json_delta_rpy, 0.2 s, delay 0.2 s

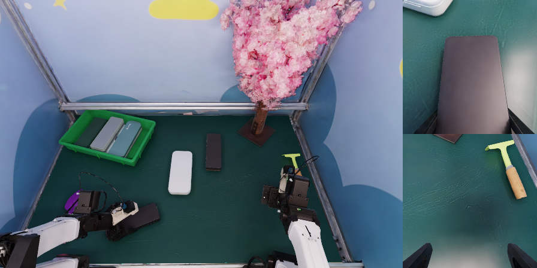R 253 -357 101, 65 -14 -75, -20 -98 0, 92. L 187 184 14, 28 -66 -70, -93 -38 -1, 68. Camera -132 -54 891, 65 -2 -76, -1 -100 2

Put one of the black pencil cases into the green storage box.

{"left": {"position": {"x": -6.6, "y": 3.5, "z": 37.2}, "rotation": {"roll": 0.2, "pitch": 2.4, "yaw": 0.4}, "grip": 0.62}}
